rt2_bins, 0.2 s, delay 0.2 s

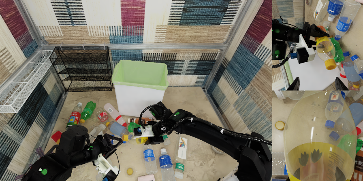R 256 -10 140, 6 53 -85, 98 14 16, 53. L 172 120 262, 42 -75 -52, -17 50 -85, 52. Camera -64 62 804, 70 -5 -71, -5 -100 1

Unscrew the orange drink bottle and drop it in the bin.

0 128 124 131 134 122 131 220 129 126 126 129 128 128 108
